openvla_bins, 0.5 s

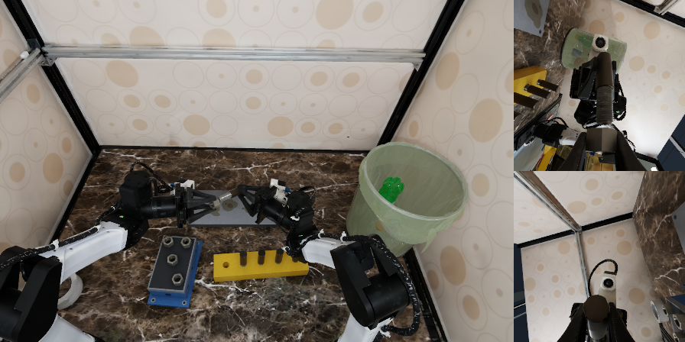R -42 56 834, -82 -45 34, -19 78 59, 21. L -121 85 778, 97 -5 22, 7 -87 -49, 26. Camera 881, 3 -65 -76

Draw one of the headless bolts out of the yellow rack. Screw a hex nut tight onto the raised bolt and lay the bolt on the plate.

121 130 123 128 126 126 28 128 128 128 128 128 128 42
